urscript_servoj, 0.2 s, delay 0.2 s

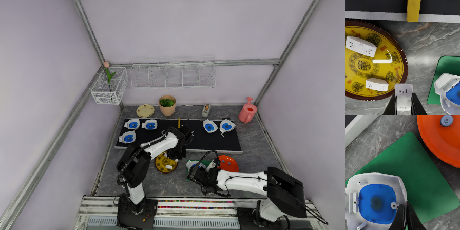R joints 70 98 53 -35 30 102, 184 -45 40, 51 -4 -86, -50 -82 -27, 5. L joints -36 100 72 -61 0 -40, 251 117 78, -1 -1 -100, 6 -100 1, 17. Camera -100 89 894, 64 8 -76, 9 -100 -3
servoj([1.2214, 1.7075, 0.9170, -0.6174, 0.5182, 1.7822]) # right
rq_move(241) # right
servoj([-0.6347, 1.7464, 1.2505, -1.0621, 0.0010, -0.6919]) # left
rq_move(207) # left

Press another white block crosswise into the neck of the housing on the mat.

servoj([1.2227, 1.7539, 0.8892, -0.5858, 0.5625, 1.8255]) # right
rq_move(255) # right
servoj([-0.8418, 1.9471, 1.4753, -1.0848, -0.0072, -0.2686]) # left
rq_move(255) # left
